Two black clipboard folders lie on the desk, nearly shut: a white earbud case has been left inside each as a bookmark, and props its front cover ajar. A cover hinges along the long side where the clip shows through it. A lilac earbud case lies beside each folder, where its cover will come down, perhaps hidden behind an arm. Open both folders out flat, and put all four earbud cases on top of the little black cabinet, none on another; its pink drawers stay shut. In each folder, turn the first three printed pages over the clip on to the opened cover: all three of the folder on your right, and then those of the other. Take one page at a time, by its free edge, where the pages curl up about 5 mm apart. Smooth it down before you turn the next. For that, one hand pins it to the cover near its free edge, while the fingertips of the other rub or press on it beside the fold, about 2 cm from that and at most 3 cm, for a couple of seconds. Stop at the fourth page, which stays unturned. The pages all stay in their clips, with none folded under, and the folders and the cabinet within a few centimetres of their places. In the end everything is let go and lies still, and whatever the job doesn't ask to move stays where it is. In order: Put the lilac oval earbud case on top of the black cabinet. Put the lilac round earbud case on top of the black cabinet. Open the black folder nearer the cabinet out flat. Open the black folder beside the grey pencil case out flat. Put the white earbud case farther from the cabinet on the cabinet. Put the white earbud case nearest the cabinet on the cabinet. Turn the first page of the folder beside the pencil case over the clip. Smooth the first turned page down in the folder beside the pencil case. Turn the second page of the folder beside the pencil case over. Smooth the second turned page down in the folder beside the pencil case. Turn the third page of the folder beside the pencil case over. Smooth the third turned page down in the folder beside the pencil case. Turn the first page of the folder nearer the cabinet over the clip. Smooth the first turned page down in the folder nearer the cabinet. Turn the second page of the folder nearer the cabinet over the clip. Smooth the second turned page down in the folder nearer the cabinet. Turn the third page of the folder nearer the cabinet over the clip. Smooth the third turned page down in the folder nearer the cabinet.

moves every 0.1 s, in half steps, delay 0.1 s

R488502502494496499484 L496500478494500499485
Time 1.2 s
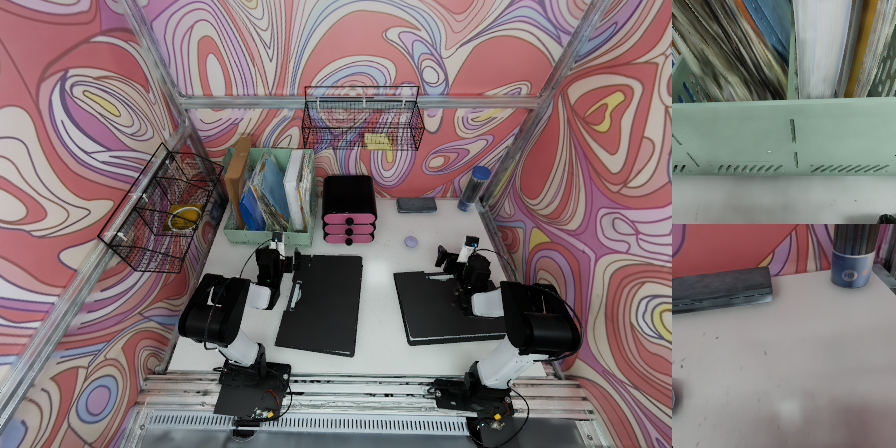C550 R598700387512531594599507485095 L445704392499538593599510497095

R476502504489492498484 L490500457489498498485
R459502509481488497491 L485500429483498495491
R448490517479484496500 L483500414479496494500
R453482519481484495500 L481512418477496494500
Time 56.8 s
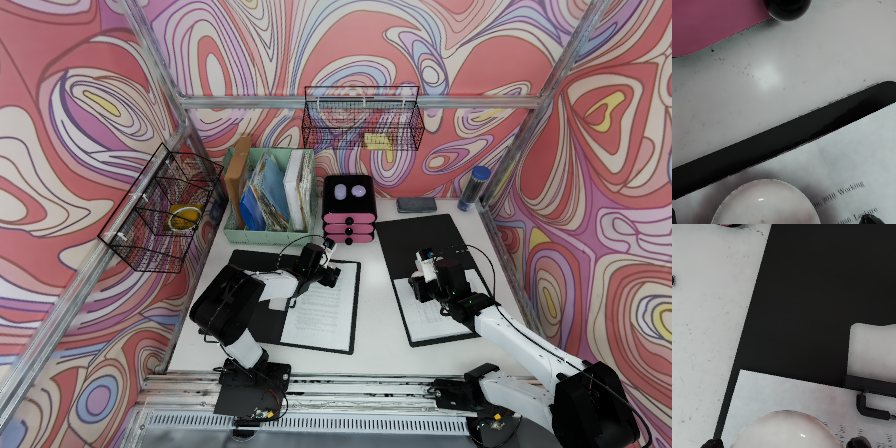C550 R559696358478568570595500530051 L487715380538569561585500447079

L501516508
L504508509
L504502509
L503502508
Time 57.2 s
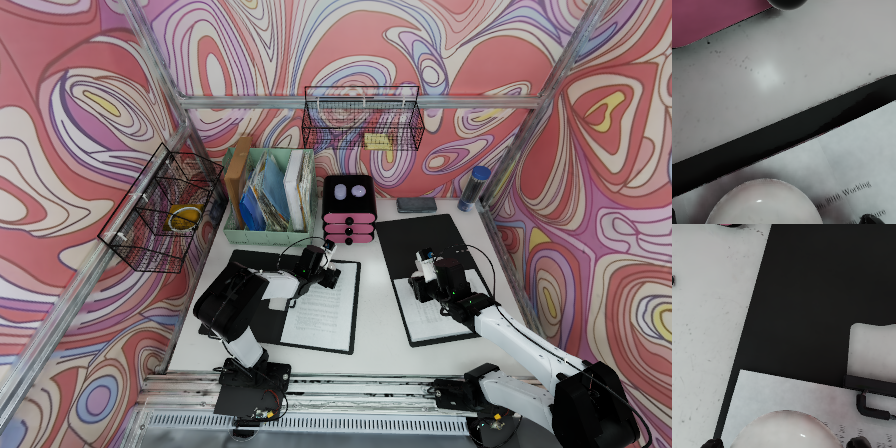C550 R559696358478568570595500530051 L487717380538569561585500447079

L501504508
L501504508
L501504506
L501502504
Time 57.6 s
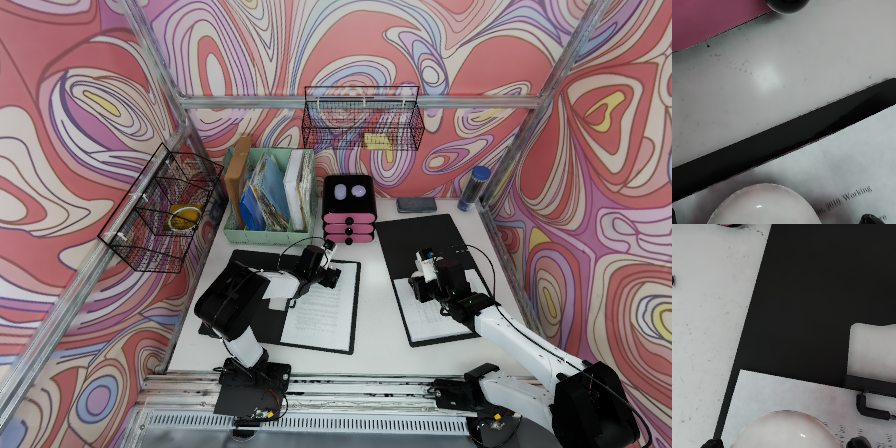C550 R559696358478568570595500530051 L488717380538569562585500447079

hold
L500500502500500498466
L500500502500500500465
L500502500498500500481
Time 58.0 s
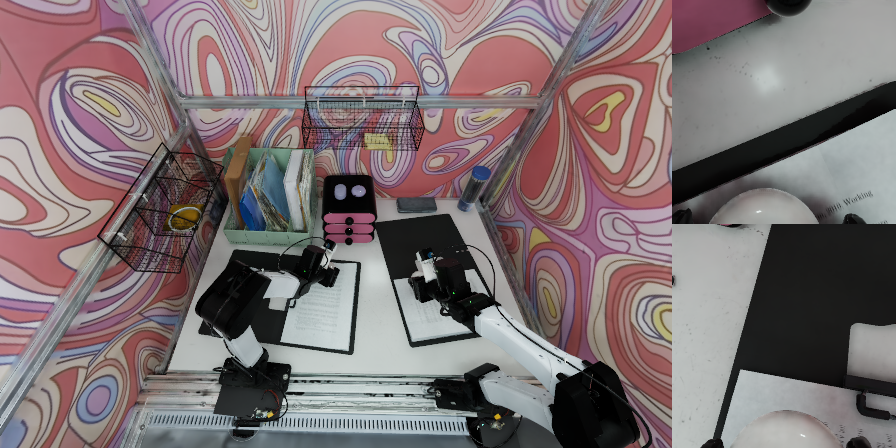C550 R559696358478568570595500530051 L488717381538568562585500448051

L498500500500500500495
L500500500500500500495
L500500500500500500494
L500500500500500500504
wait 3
R485488517500498500500 L500478500
R471474534502496502500 L498456500
R450452560504492501500 L499416508
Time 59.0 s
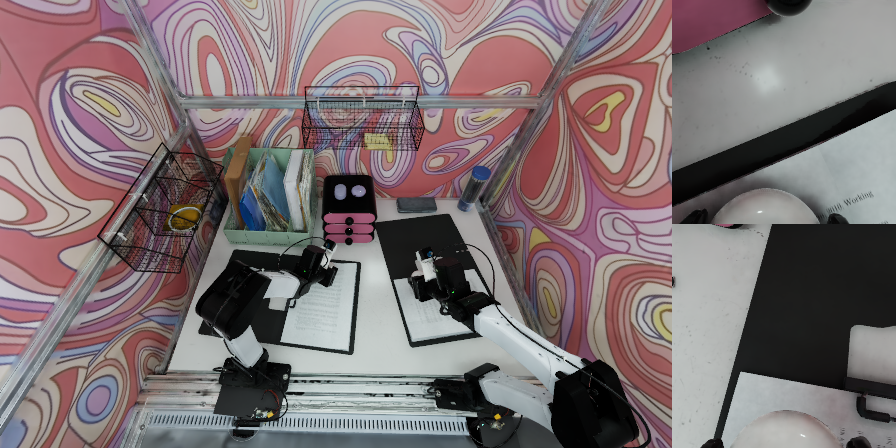C550 R558696359478568569595500531051 L488717381538569562585500448051

R432438573507490503500 L501378518502498500500
R421432581507488503500 L504356536504496497500
R421434579505488503500 L499362541500494500500
R424438577502488502500 L491382540492492503500
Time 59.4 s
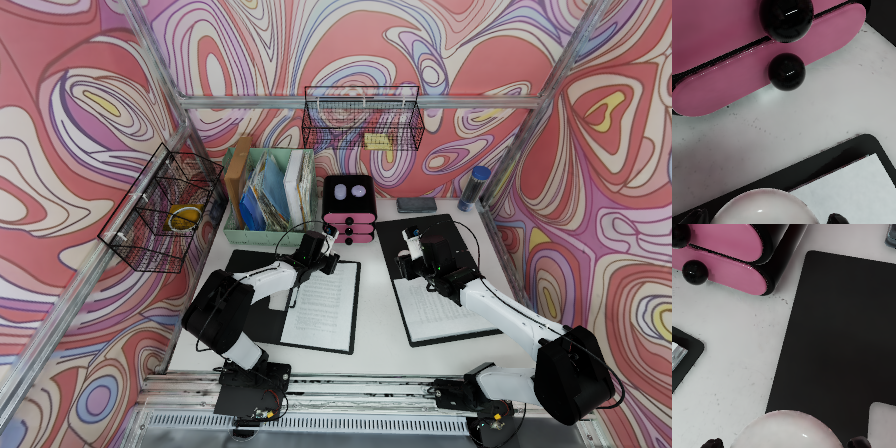C550 R546683375472564572593500536051 L490696387539565565586500448051

R424442573500488502500 L486392537491492506500
R432454561500488500500 L485408529489492506500
R440466551498488500500 L486428525489494506500
R447476542496488499500 L485448519487494506500
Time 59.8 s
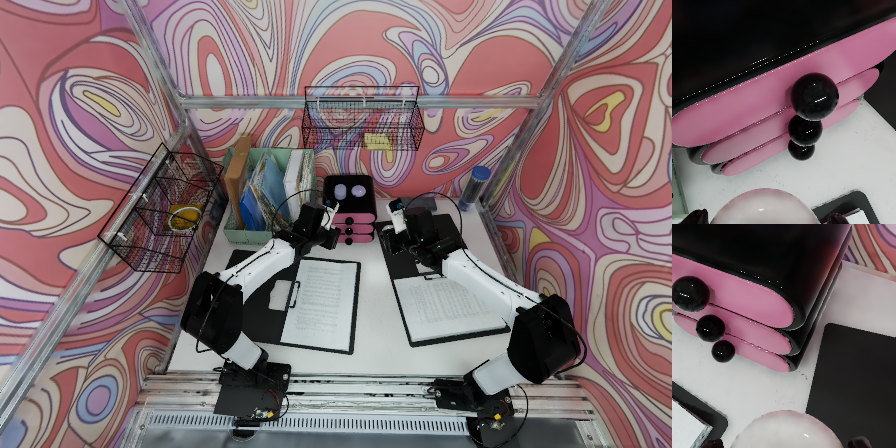C550 R534671389468559574592500540051 L491676395537564567587500451051

R463492523493490497500 L485474509487496506500
R460496527495490497500 L487474506491496506500
R455500534493490497500 L489470506492496503500
R448496548496490499500 L492462512494496503500
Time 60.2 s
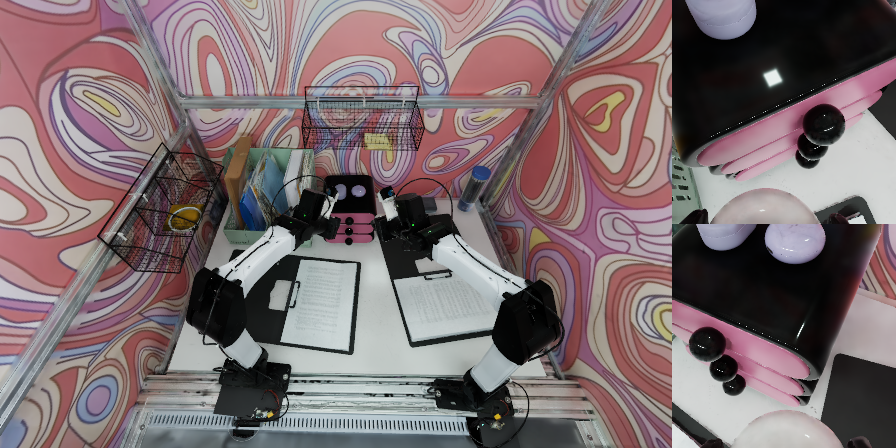C550 R529667397466559573591500542051 L490672397535568565588500453051

R447504554496490499500 L492466510
R451512554495492497500 L491480504
R456518551493494497500 L489494498
R461524544493494497500 L491496497
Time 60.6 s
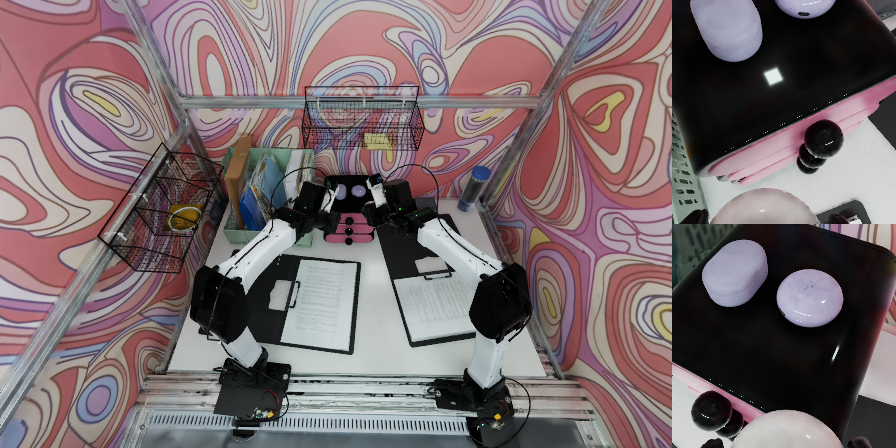C550 R522665407464558573590500544051 L490669399534568565588500453051

R467526532493494497500 L492492499
R472526525493494497500 L492492501
R475522521493496497500 L494490503
R478522514493496497500 L496490503
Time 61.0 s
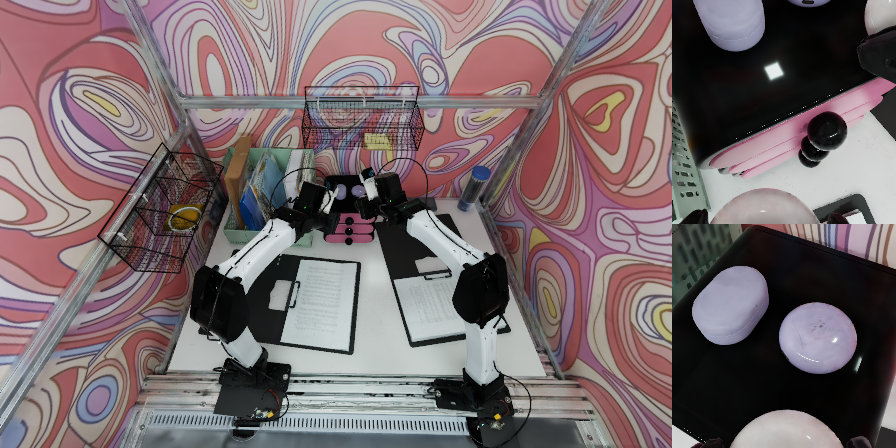C550 R517667415464558573590500544051 L489669399533569564589500454051

R481520509493496497500 L500492502
R485524505493496497500
R485526505493496497500
R485528505493496497500
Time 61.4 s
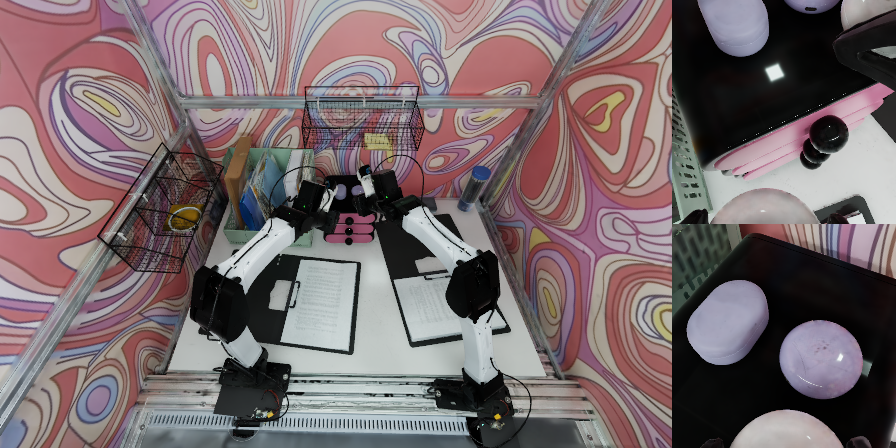C550 R516667418464559573590500544051 L489668399533569564589500454051

R483528507495496497500
R487526504495496497500
R488522500495496497500
R489516496496496499500
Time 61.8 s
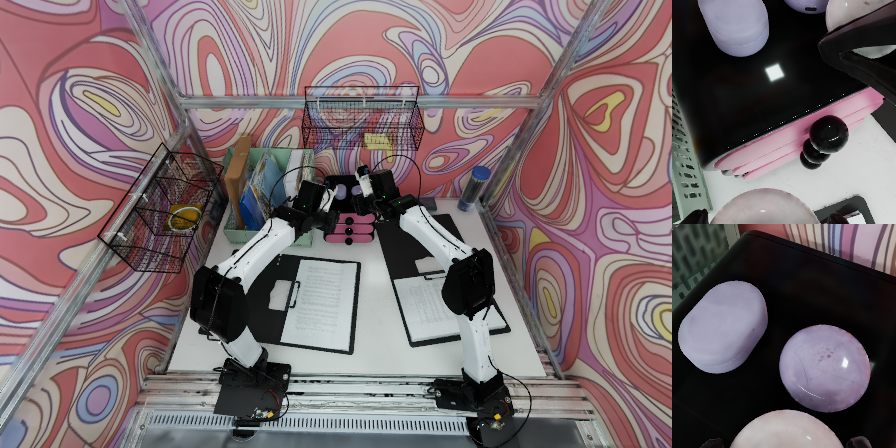C550 R515669420464559572590500544051 L489668399533569564589500454051

R491514496496496499500
R491514494496496499500
R491514494496496499500
R491514494
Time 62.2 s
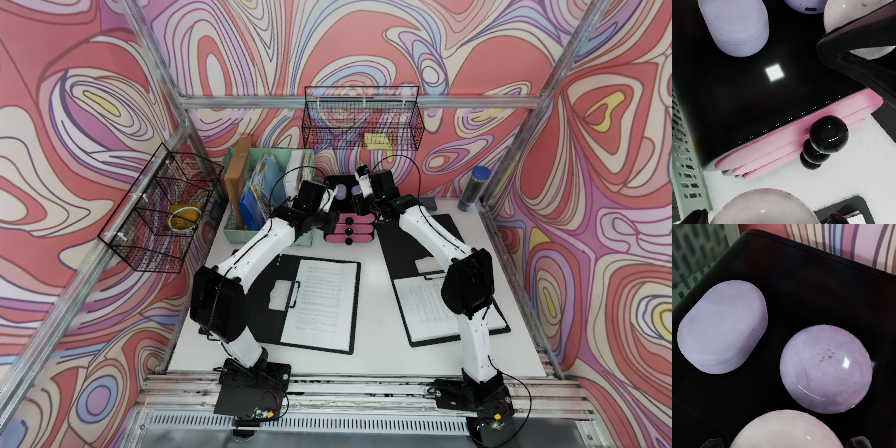C550 R515669420464559572589500545051 L489668399533569564589500454051

R493512495
R495508497
hold
hold
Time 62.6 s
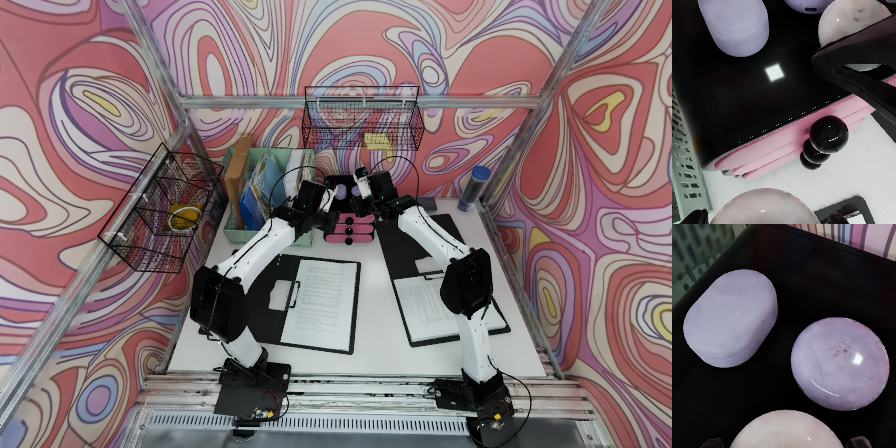C550 R514671419463561571589500546051 L489668399533569564589500454051

hold
hold
R502494500500500500514 L503500506
R502490498500500500512 L506500511
R506484489500500500508 L510502523
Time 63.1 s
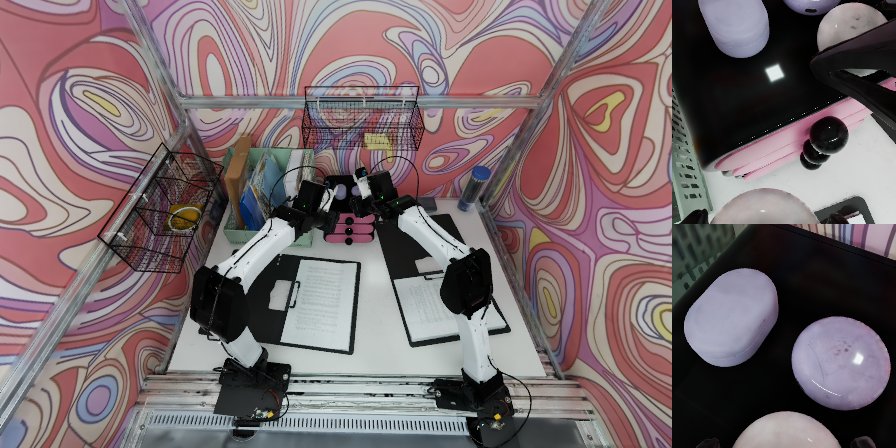C550 R514671419463561570589500546058 L489668399534569564589500454051

R513480479 L514506530
R525476457 L517510538
R535470435 L520512541
R544452419 L517510538
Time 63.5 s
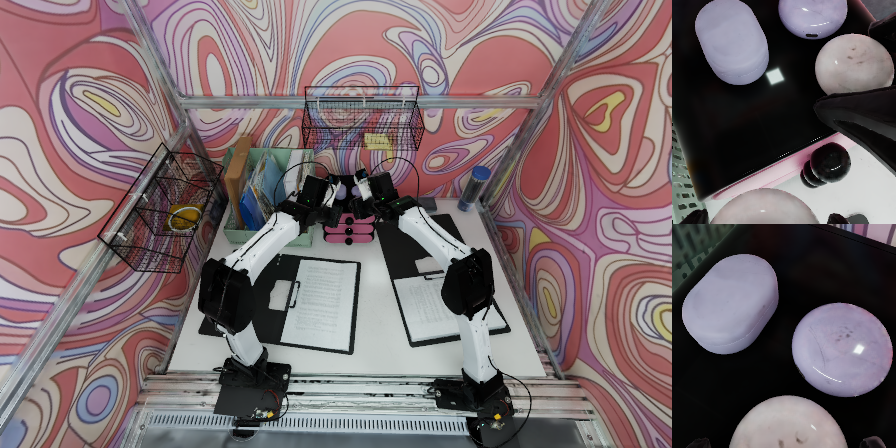C550 R515673416464563569589500546062 L492668404534568565589500454051

R546434417509502504500 L514510534
R543434423511502506500 L511510528
R548454428510512508500 L511510527
R557474433506520511500 L509512525
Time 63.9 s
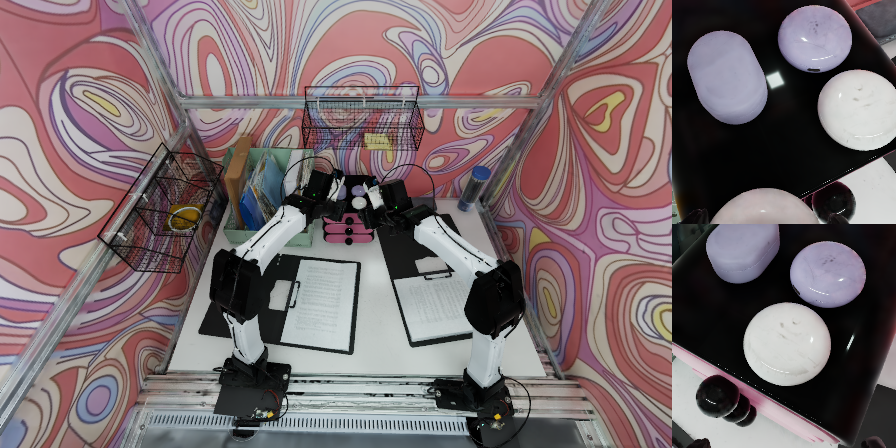C550 R523668402464563569589501546062 L495668411534568565589500454051

R563490434502528514500 L509512525
R569494441503536516500 L508514523
R574494446504544520500 L508516523
R564490458505540519500 L505518515
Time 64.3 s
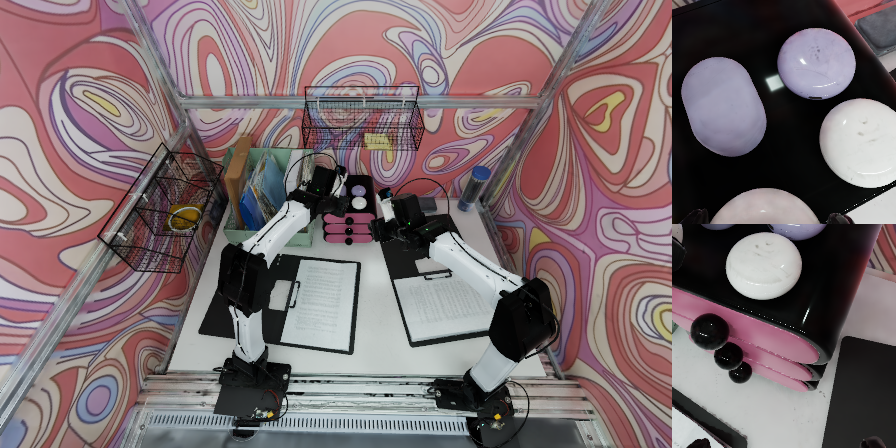C550 R532671391470564571594505535062 L498669415534568565589500454051

R564492458504544520500 L502518512
R568496457504546522500 L502518510
R560496463503540518500 L501514508
R566500458503544518500 L499516508
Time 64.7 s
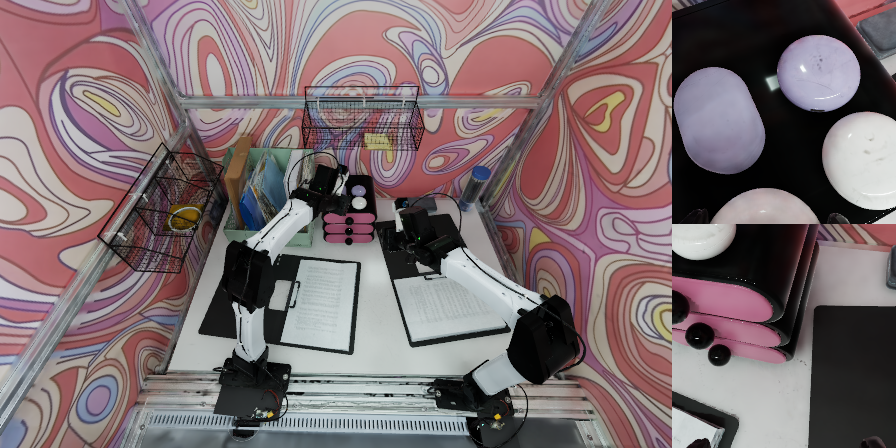C550 R539673385478564574597511520062 L498670417534568565589500454051

R569502455504548520500 L499516508
R560504461503542516500 L499514508
R565504456501544518500 L499512506
R569508453501548518500 L499510504
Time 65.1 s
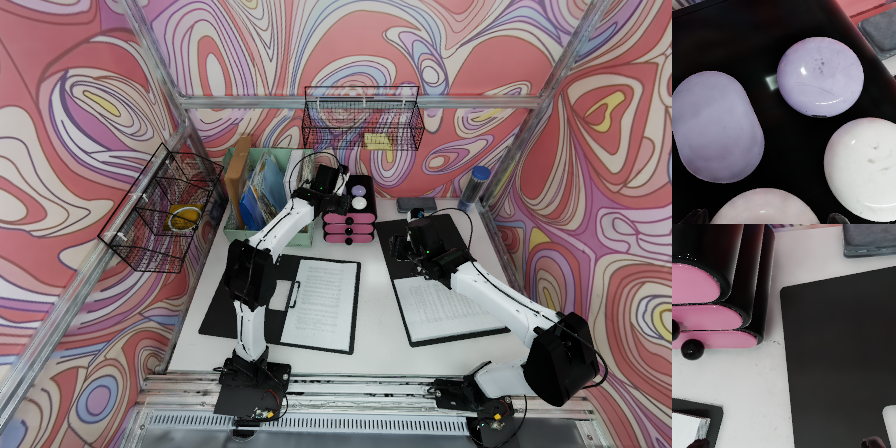C550 R547675379487563576598518502062 L499671418533568565589500454051

R561512457499540514500 L498510502
R566514452499544514500 L498510502
R572518448497548517500 L498510502
R565520454496542513500 L496510503
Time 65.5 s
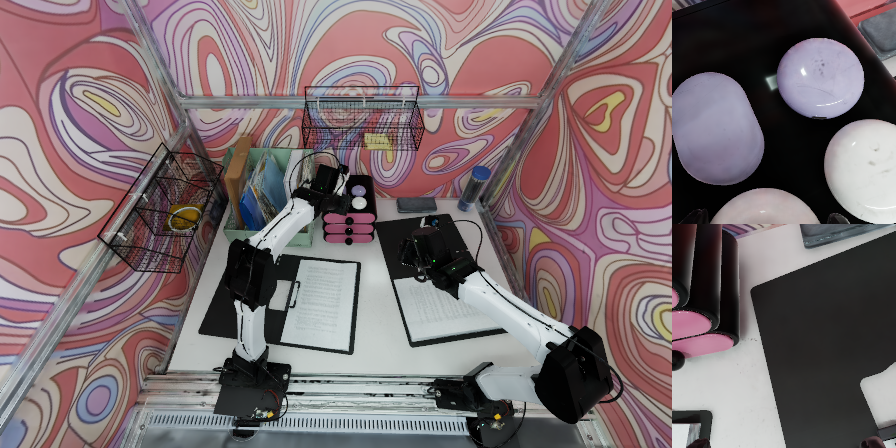C550 R555677372497564577595526482062 L499671418533569565589500454051

R570522449496544513500 L498506500
R576524446497550515500
R566524452496542511500
R572524447496546513500
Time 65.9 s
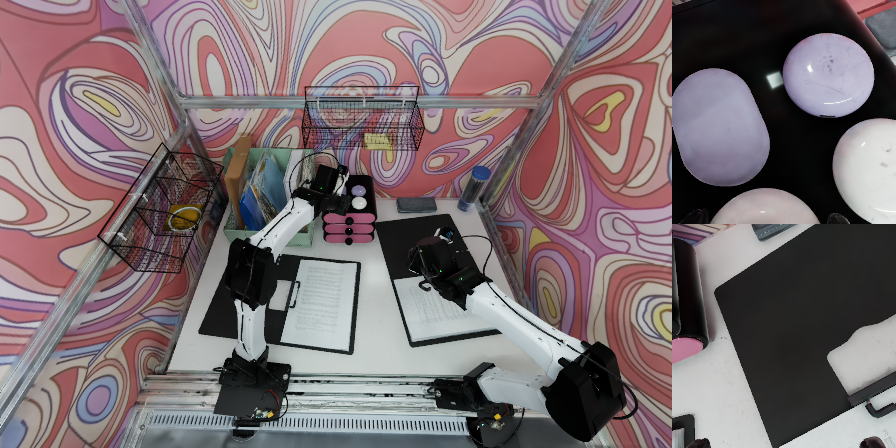C550 R561680366505566575589531468062 L498672419533569565589500455051

R577526443494550513500
R568526449496542509500
R576526446494546511500
R581530441494550511500
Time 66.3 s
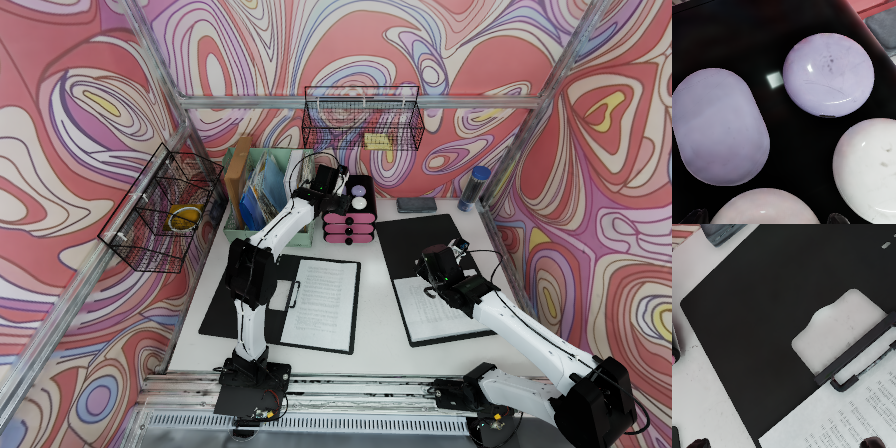C550 R569682360513568572579537451062 L498672419533569564589500455051

R572528447494542509500
R573530442494544509500
R578532437494548511500
R569530445493540507500
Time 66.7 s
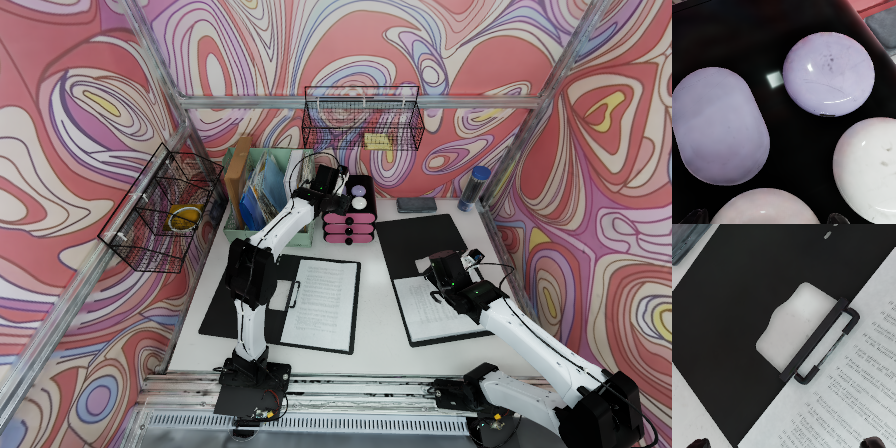C550 R576685354520571567568540438062 L498672419533569564589500455051

R574530438493544507500
R576534436492546510500
R569532441493540505500
R572534434491542508500
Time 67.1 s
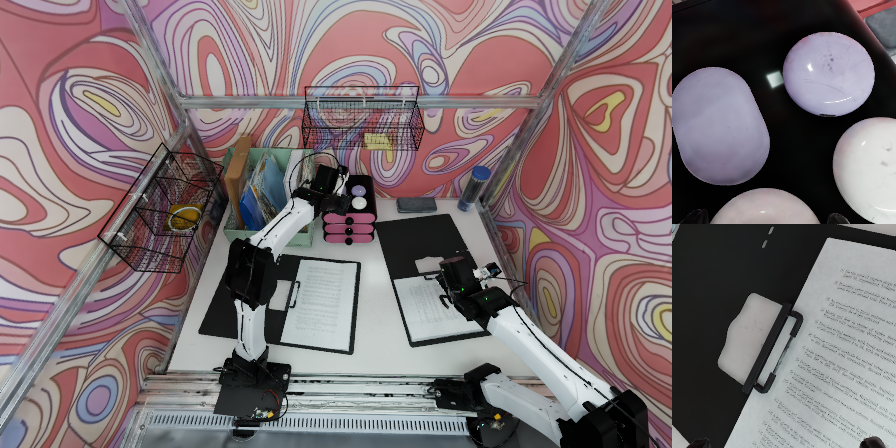C550 R585688348527574561552542426062 L498672419533569564589500455051

R571536430492544510500
R566534435491538508500
R563538432490538510500
R565540430490538512500
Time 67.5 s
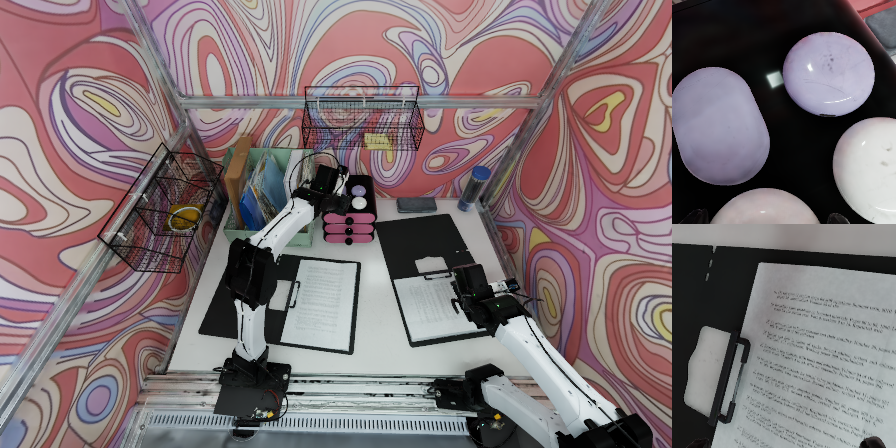C550 R594691341534577554535543417062 L498672419533569564589500455051

R559540433490536510500
R555546431492534512500
R551554432492532512500
R551556434492530512500
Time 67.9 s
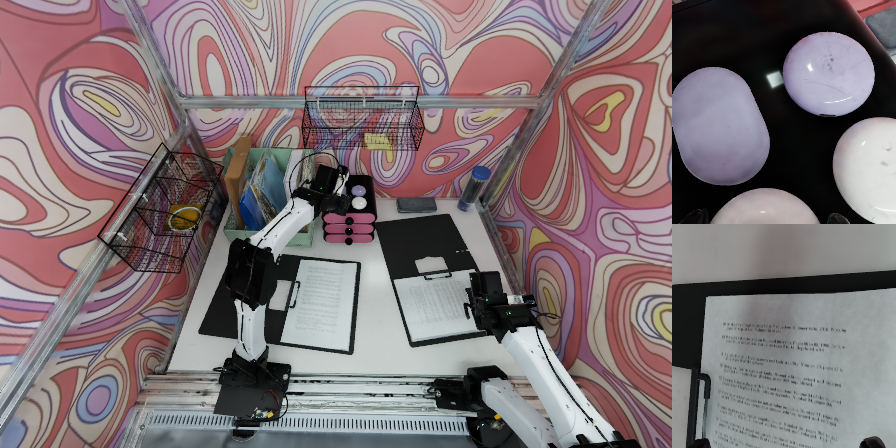C550 R603695333538580546516543411062 L498672419533569564589500455051

R534560451499520508500
R515558471505508505500
R505558483509502503500
R505546493510502500500
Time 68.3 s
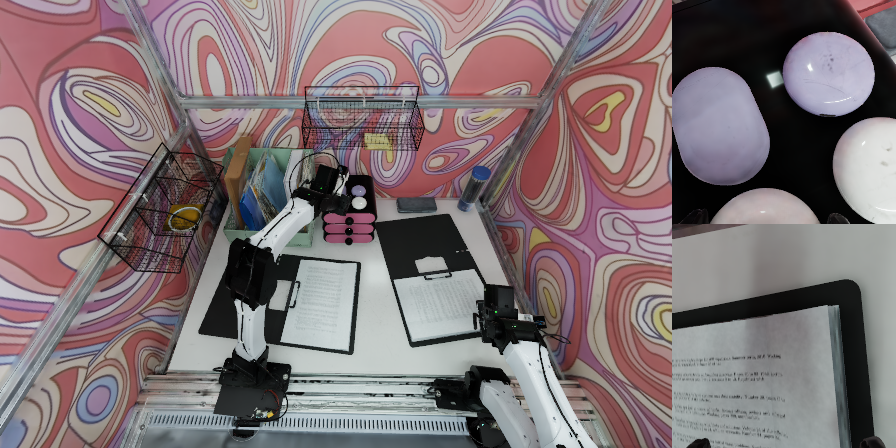C550 R608704326538583542504544410062 L498672419533569564589500455051

R508534497510504498500
R506528499508504499500
R506524499
R508524497
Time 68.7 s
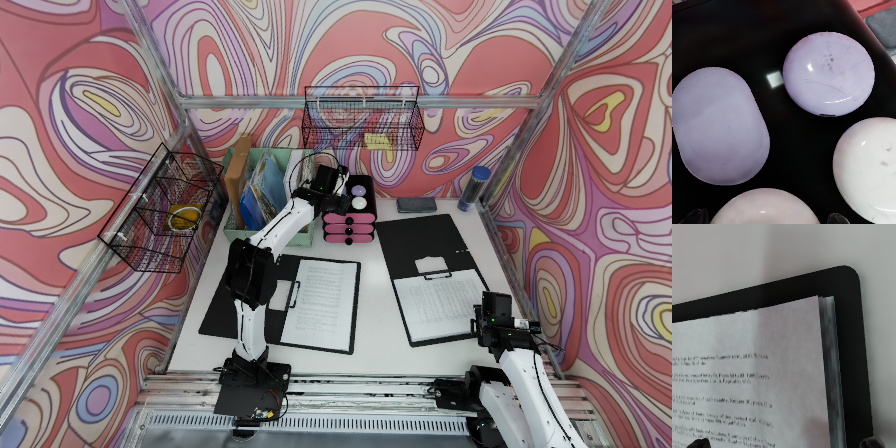C550 R608709327537581545503547412062 L498672419533569564589500455051

R507526495
R507528493
R507524493
R506520491
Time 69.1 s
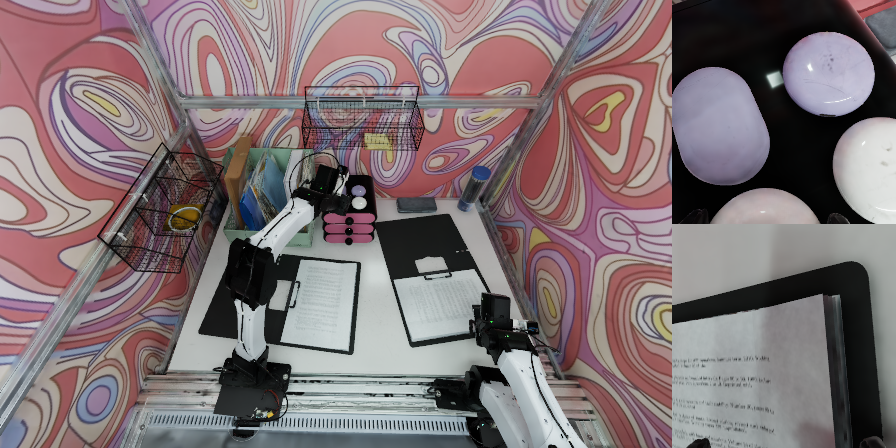C550 R608711328537580547503550413062 L498672419533569564589500455051

R506514491
R506514489
R506514487
R505516485
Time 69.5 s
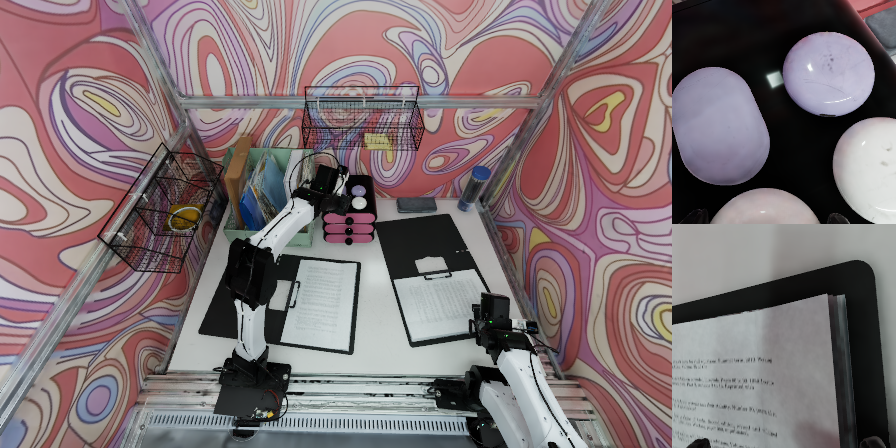C550 R608712328537579548503550414062 L498672419533569564589500455051

R506512487
R504506491
R505500495
R503500495
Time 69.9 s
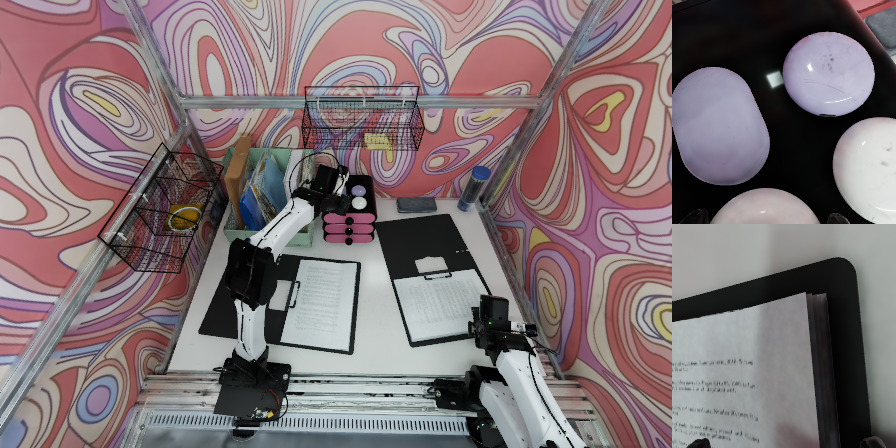C550 R608714327538580546503549413062 L498672419533569564589500455051

R503500495
R501500496
R502502498
hold
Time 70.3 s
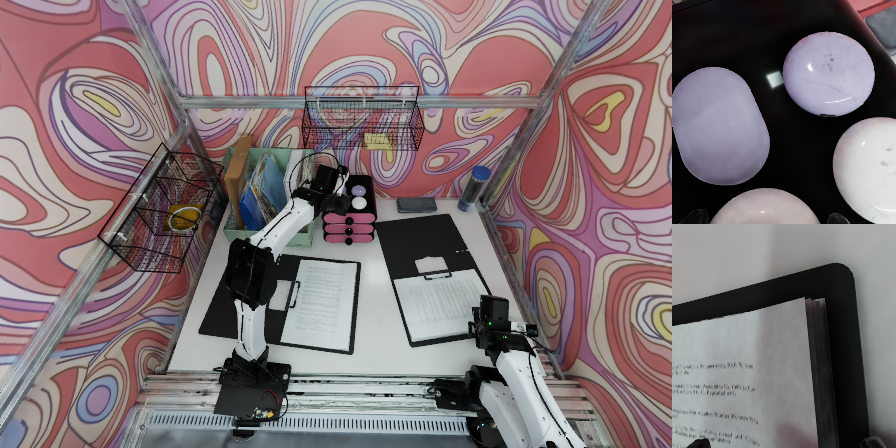C550 R609713327539580546502549413062 L498672419533569564589500455051

hold
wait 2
R500506498500500500481 L498494500500500500514
R499514496500500500481 L498490498500500500512
R499518496500500500490 L494484487500500500508
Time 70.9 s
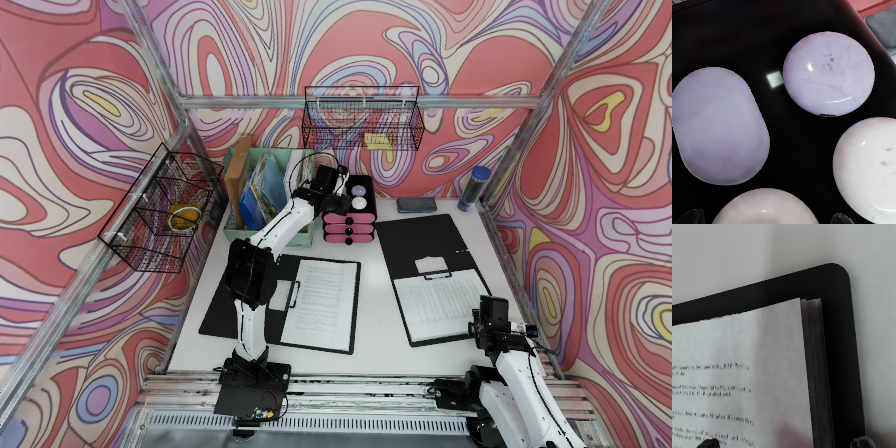C550 R609714326539581545502548412049 L498672419533569564589500455058

R500516502 L488476478
R501510506 L475468454
R501508508506500499500 L465464431
R501510506 L462464425
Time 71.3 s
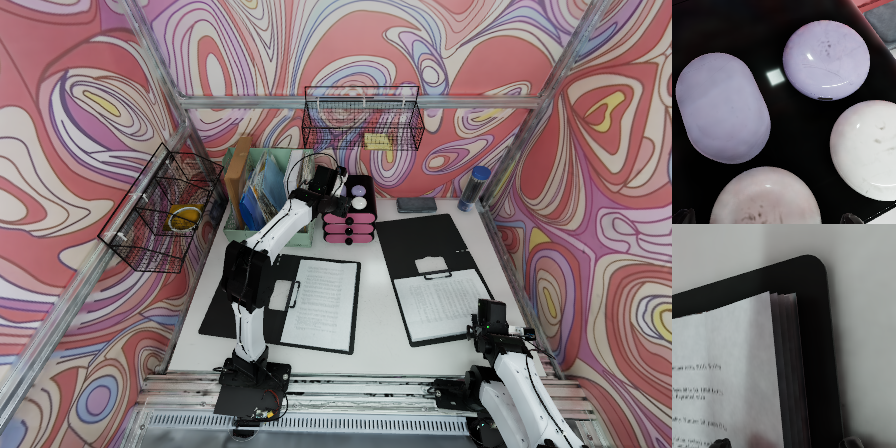C550 R609717325539581544502547412044 L496671415533570564589500455062

R499510504 L474474421502504500500
R496510501 L486492419502508500500
R496510499 L493508416500510500500
R495510497 L520520427502516500500
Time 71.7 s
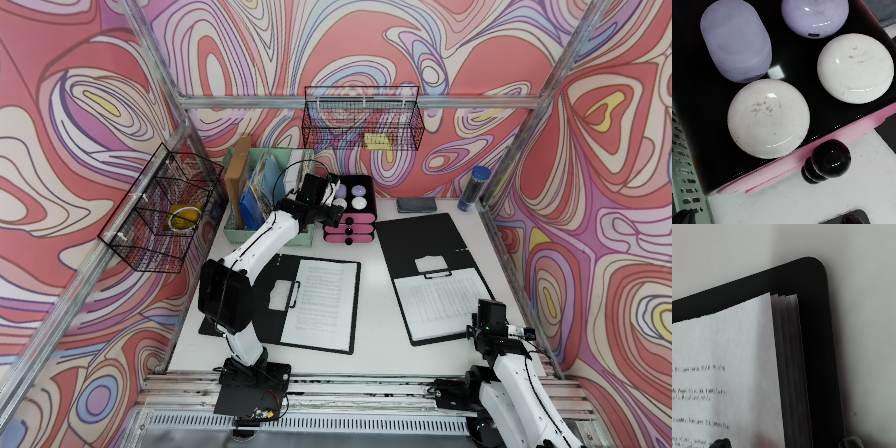C550 R610717326540579547502550413044 L490668399533571562588500453062

R495510497 L542524442506518497500
R495510497 L556532449508522497500
R493510497 L547524467506516497500
R493510495 L545518470508516497500
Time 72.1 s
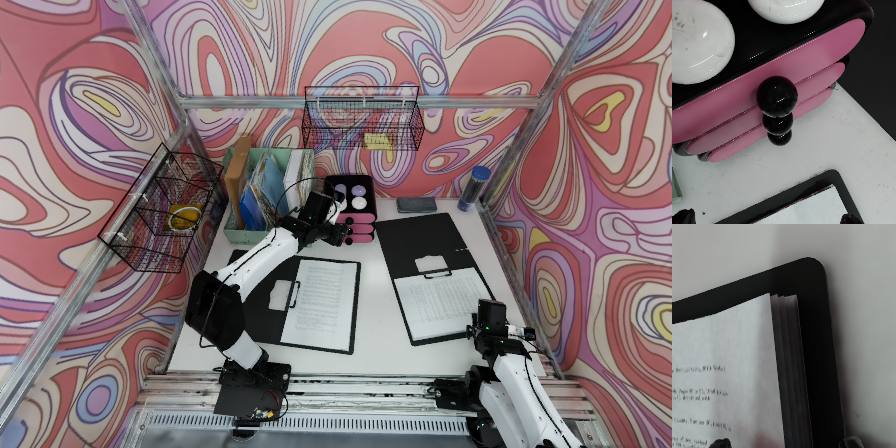C550 R610717326541578547502551414044 L496676388539572557583499444062

R493510495 L549514469509516494500
R495510495 L555526458509520494500
R493510495 L547520465508516497500
R493510495 L547518467509516496500
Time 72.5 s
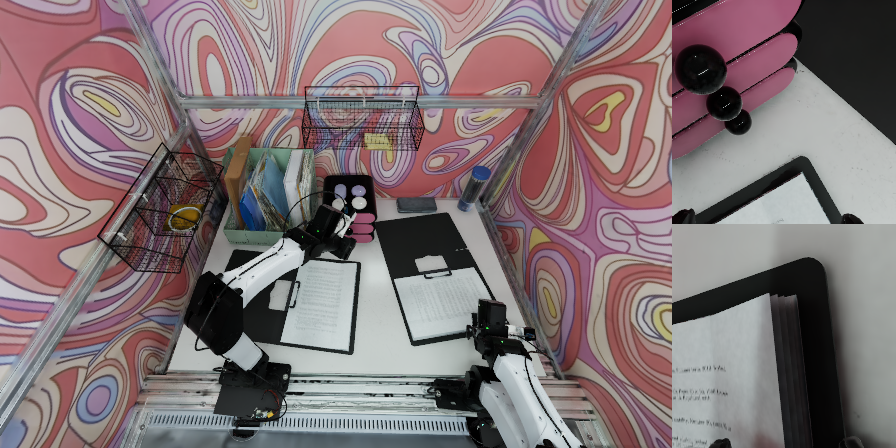C550 R610717326541578547502551414044 L503682381544572553578499437062

R493510495 L549516467509516494500
R495510495 L555526458509520494500
R495510495 L543518470507516495500
R493510495 L545518470507516495500
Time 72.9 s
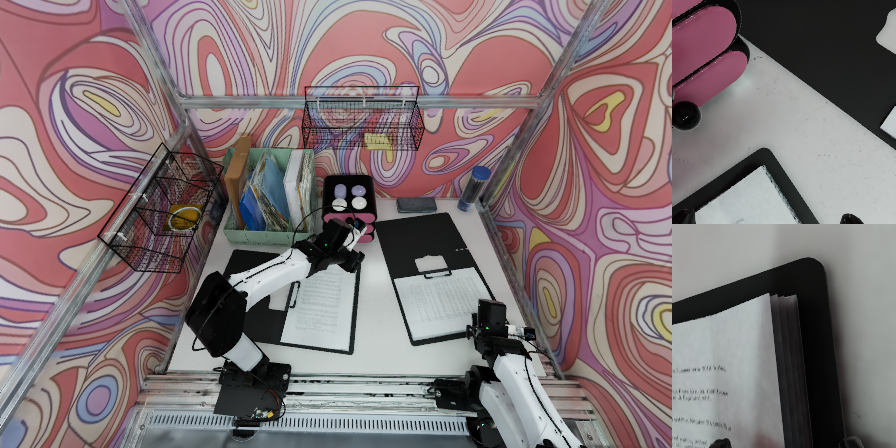C550 R610717327541578547502551414044 L510687374549572550572499431062

R493510495 L551520468509516494500
R493510495 L559534457508520497500
R495510495 L547532465506516497500
R495510495 L546536471504514497500
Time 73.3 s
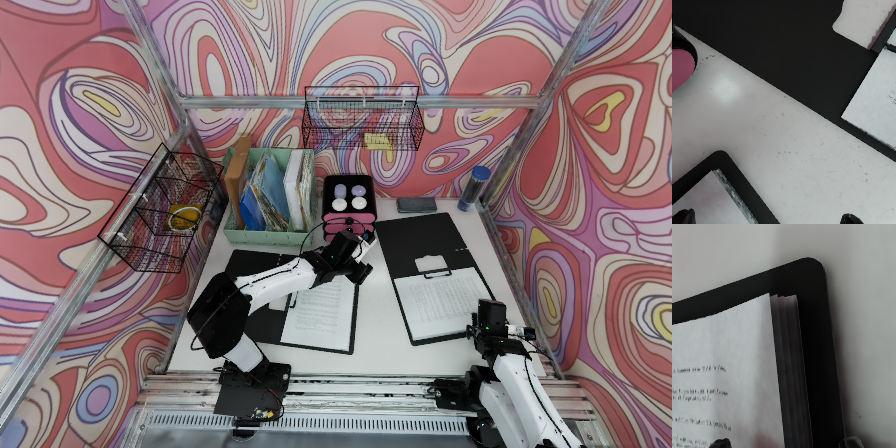C550 R610717327541578547502551414044 L518691366555570545564499423062

R493510493496496503500 L546540471504514499500
R493510493497498505500 L547544469502514500500
R493510493497498505500 L543542468502514500500
R493510493494498503500 L531532480504510499500
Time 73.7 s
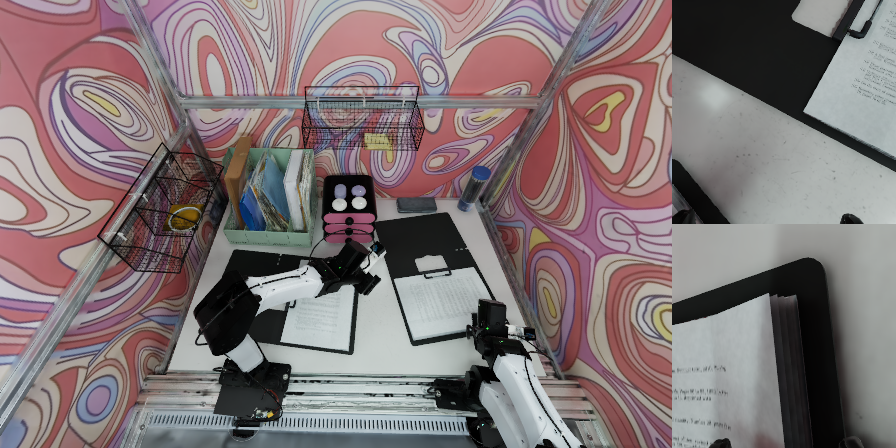C550 R610717327541578547502551414044 L524697360559570541558499419062

R493510493494498503500 L526526487504508499500
R493510493494498503500 L524524488504508499500
R495510493494498503500 L522524488502506500500
R497510492494498503500 L518524489
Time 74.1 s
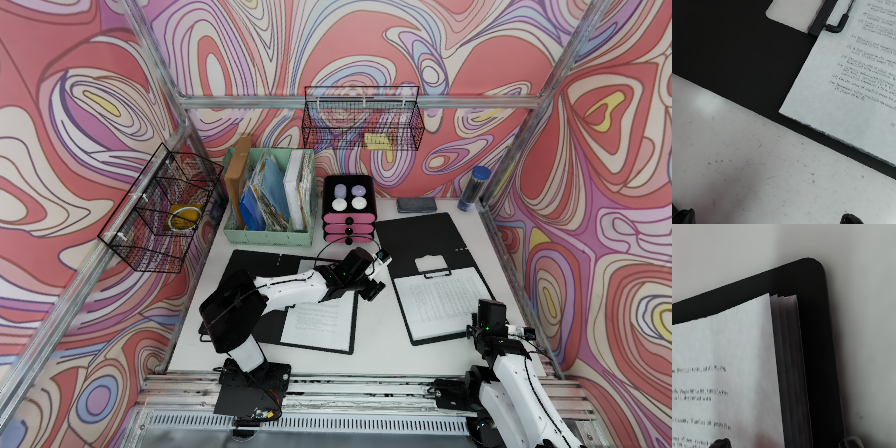C550 R610717327541578547502551414044 L527698358561569540555499417062

R495510493494498503500 L517524491502504500500
R493510493497498505500 L515524491500504500500
R493510493495498505500 L515526491500504502500
R493510493494498503500 L515524491
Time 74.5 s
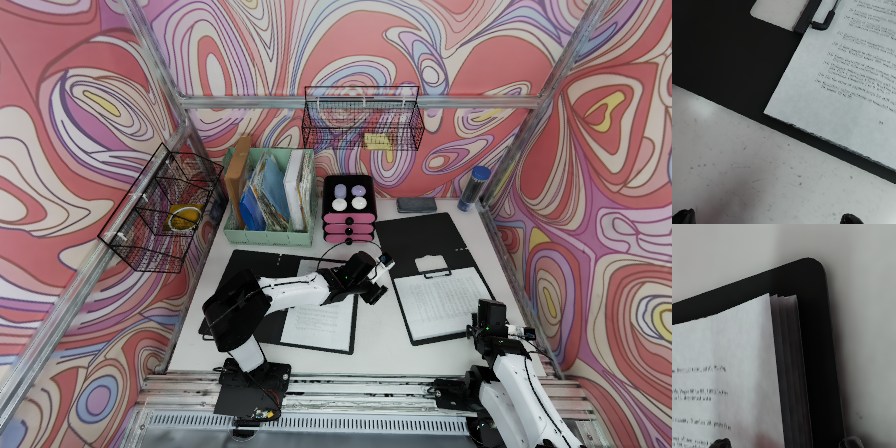C550 R610717327541578547502551414044 L529700356562568539553499415062

R493510493494498503500 L511520494
R493510493494498503500 L508516499
R495510493494498503500 L505514503
R495510493494498503500 L503514504
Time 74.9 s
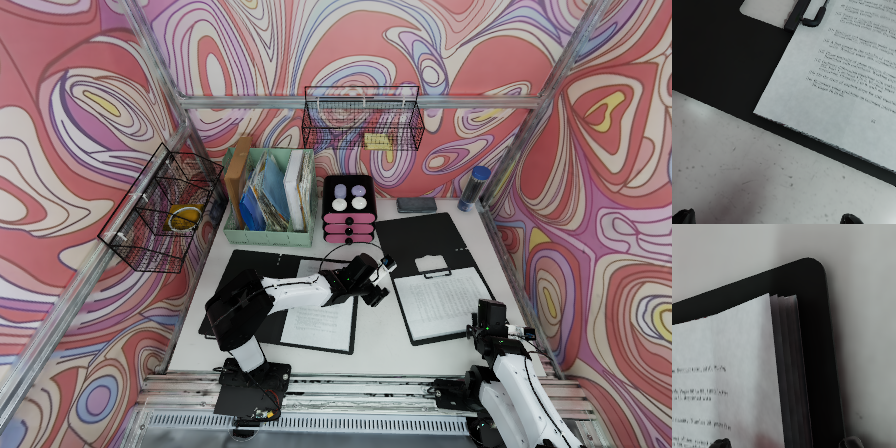C550 R610717327541578547502551414044 L530701355562569538552499415062

R495510493494498503500 L503514504
R495510493496498503500 L502516502
R495510493496498503500 L502514502
R495510493495498505500 L500508502
R493510493495498505500
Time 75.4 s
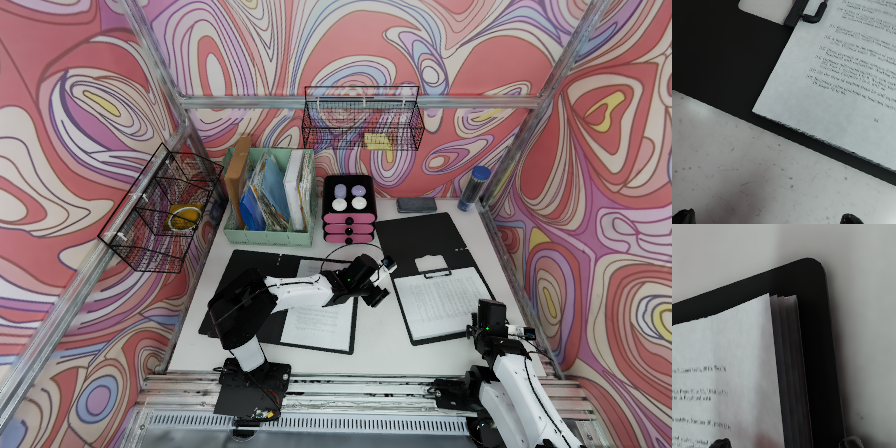C550 R610717327541578548502551414044 L530703355562569537552499415062

R493510493494496503500
R493510493494496503500
R493510493494496503500
R494500489494496503500
R495488485494498503500
R496480480
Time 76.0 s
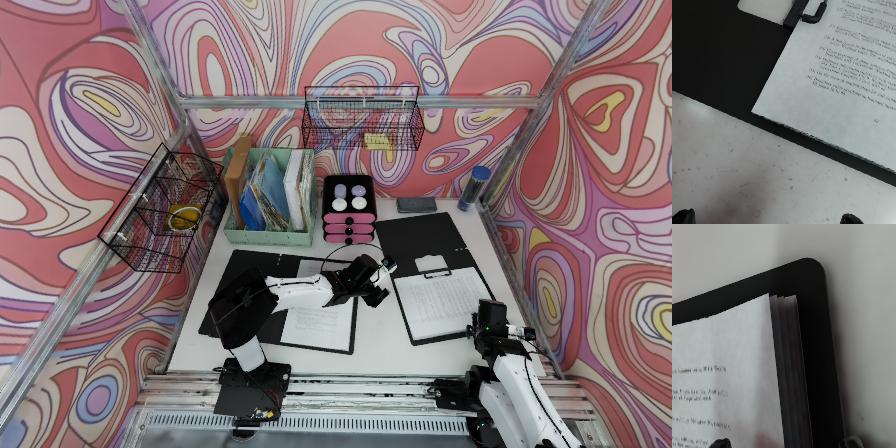C550 R610717327540578548502551414044 L531703355562569537552499415062

R498476478
R501474492
R504466513
R505464526507498495500
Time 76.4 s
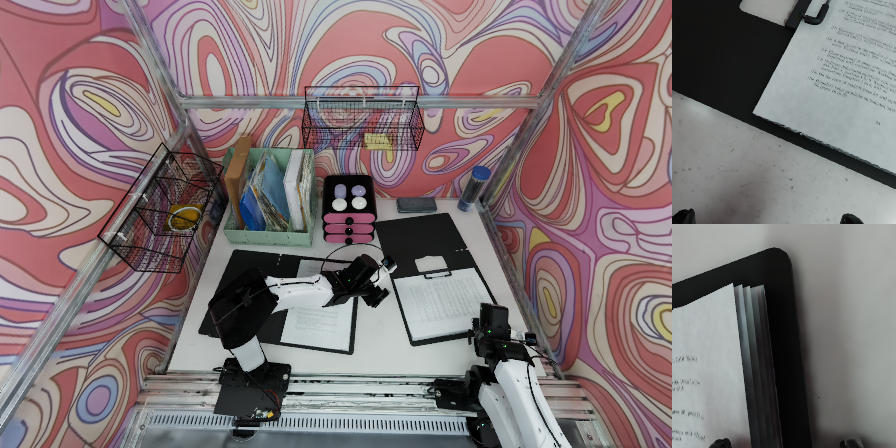C550 R608718322537582543501546411044 L530703355562569538552499415062

R509464527509500494500
R508462531511500494500
R508462533513500494500
R508462533513500494500
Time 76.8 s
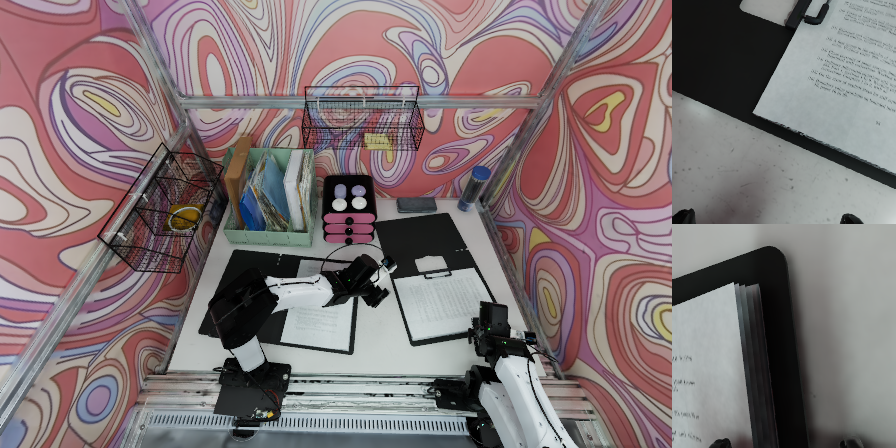C550 R608718322537584541501544410044 L530703355562569538552499415062

R508460533515502493500
R508460533517502493500
R510460533517502495500
R512460530517502495500
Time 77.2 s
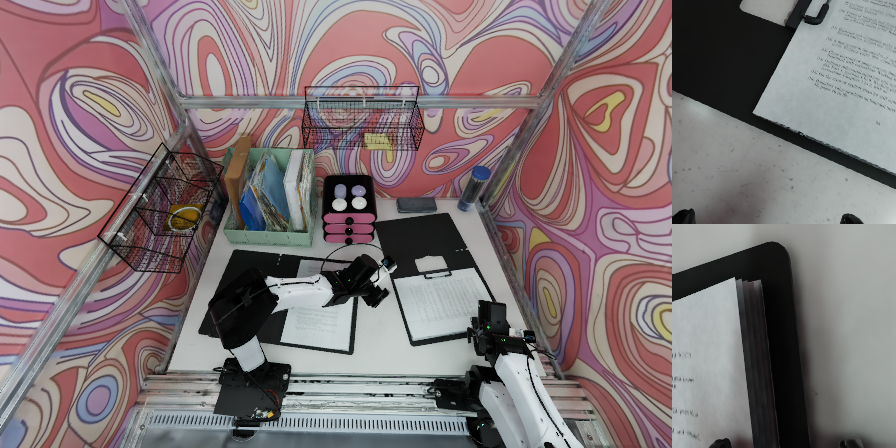C550 R608718322537584540502542409044 L530703355562569538552499415062

R512460530517502495500
R509464529517502495500
R508472521513502496500
R506486511508502497500
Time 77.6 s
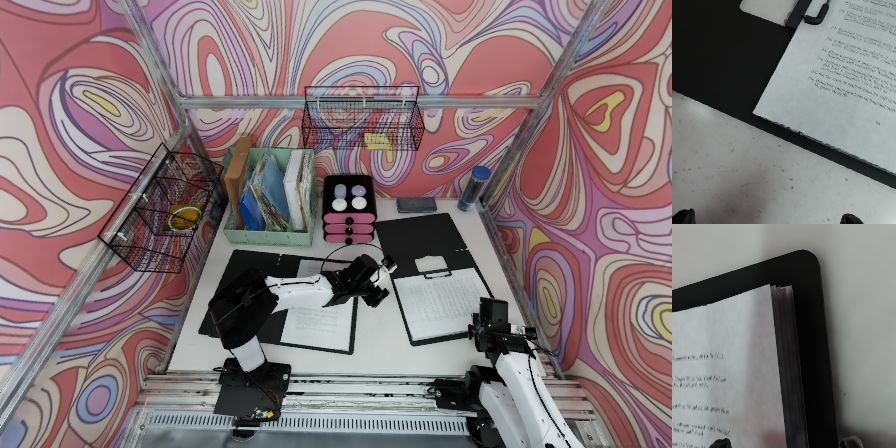C550 R608715325537582544502547412044 L530703355562569538552499415062

R505494503
R504496501
R504498499
hold
